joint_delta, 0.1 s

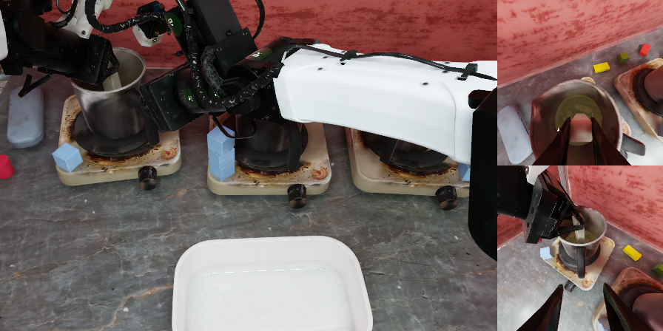R joints 47 123 104 -16 2 3, 417 143 183, 58 57 -58, 70 -71 -1, 49. L joints -2 106 82 -20 14 14, 508 245 174, 69 -27 -67, -38 -93 -1, 23. Camera -85 29 599, 67 -2 -74, 0 -100 2

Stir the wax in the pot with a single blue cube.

R502550538513503501499 L526534571396603625477
